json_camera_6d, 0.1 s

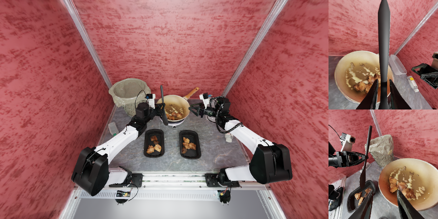R 186 -15 681, -87 -24 43, 49 -42 76, 41. L -13 -31 679, 59 -50 63, 74 4 -67, 18. Camera 798, 1 -63 -77
{"right": {"position": [0.186, -0.015, 0.681], "rotation": [0.002, -0.875, -0.485, 0.489, -0.422, 0.764], "gripper": 0.041}, "left": {"position": [-0.013, -0.031, 0.679], "rotation": [-0.309, -0.864, -0.397, 0.742, 0.042, -0.669], "gripper": 0.018}}

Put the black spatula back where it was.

{"right": {"position": [0.143, -0.011, 0.660], "rotation": [0.129, -0.903, -0.410, 0.282, -0.363, 0.888], "gripper": 0.041}, "left": {"position": [0.012, -0.015, 0.646], "rotation": [-0.343, -0.879, -0.332, 0.450, 0.156, -0.879], "gripper": 0.000}}
